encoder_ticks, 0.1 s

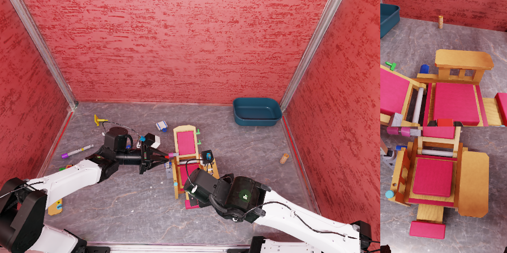R joints 66 64 67 -68 30 43, 174 -123 227, 61 13 -78, 26 -97 4, 88. L joints -24 86 47 10 53 19, 291 24 184, 15 -94 -30, -98 -18 7, 11. Camera -117 -55 872, 63 -1 -78, 1 -100 2
2800,2771,2815,1272,2384,2542,88,1773,3024,2580,2166,2647,2266,11

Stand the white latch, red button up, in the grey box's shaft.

2800,2771,2815,1272,2384,2542,89,1772,3029,2566,2224,2659,2283,0
